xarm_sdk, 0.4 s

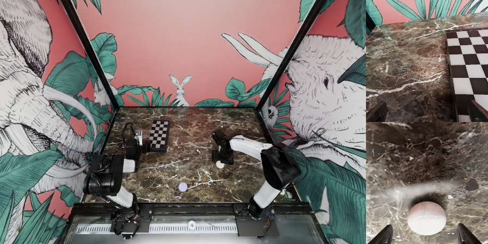R 255 -173 37, -1 -1 -100, -16 -99 1, 74. L 382 318 76, 89 4 -45, -1 -99 -12, 93. Camera -121 62 880, 63 -1 -77, -1 -100 1
right.set_servo_cartesian([254.6, -173.3, 36.9, 179.6, 0.6, -9.0])
right.set_gripper_position(672)
left.set_servo_cartesian([382.4, 318.0, 76.1, -165.3, -62.4, -13.8])
left.set_gripper_position(850)

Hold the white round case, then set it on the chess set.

right.set_servo_cartesian([251.3, -175.0, 17.5, 179.5, 0.8, -9.1])
right.set_gripper_position(667)
